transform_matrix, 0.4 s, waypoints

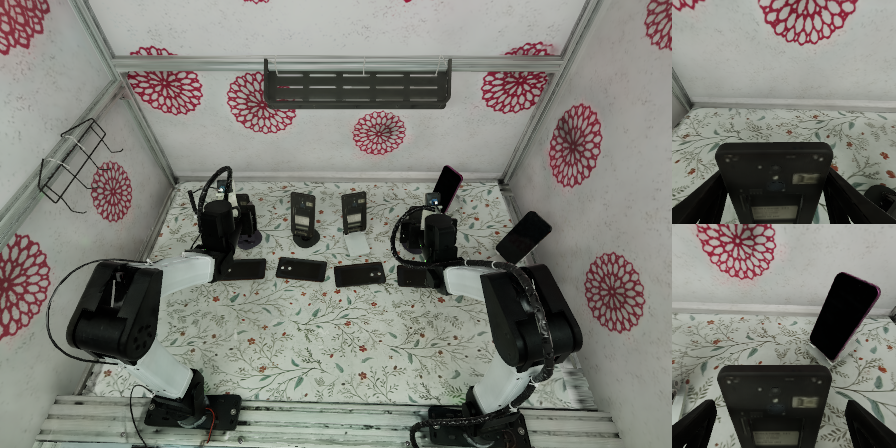R 463 -217 138, 93 2 -36, 4 -100 3, 92. L 461 283 172, 94 13 -31, 12 -99 -5, 70. Camera -148 -35 867, 63 5 -78, 6 -100 -2
right matrix: 0.361 0.036 0.932 0.463 0.041 -0.999 0.023 -0.217 0.932 0.030 -0.362 0.138; gripper: 0.092
left matrix: 0.313 0.121 0.942 0.461 -0.014 -0.991 0.132 0.283 0.950 -0.055 -0.308 0.172; gripper: 0.070

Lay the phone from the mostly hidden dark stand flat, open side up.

right matrix: 0.438 0.062 0.897 0.433 -0.013 -0.997 0.076 -0.213 0.899 -0.044 -0.436 0.148; gripper: 0.093
left matrix: 0.340 0.101 0.935 0.426 -0.042 -0.992 0.122 0.275 0.939 -0.081 -0.333 0.184; gripper: 0.029
